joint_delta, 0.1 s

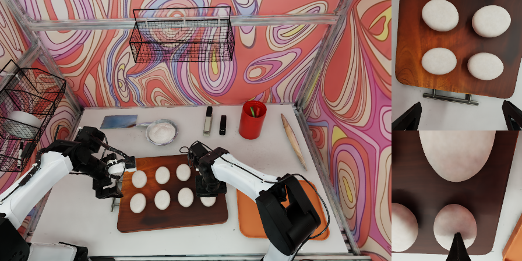R joints 39 99 68 -57 -1 33, 244 -105 66, 3 5 -100, 9 -100 -5, 0. L joints -10 79 64 -64 17 64, 249 212 135, 10 -32 -94, -96 -26 -2, 98. Camera -100 -99 854, 63 5 -78, 4 -100 -4

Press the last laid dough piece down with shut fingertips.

R499511474548504502500 L532496505459514556500
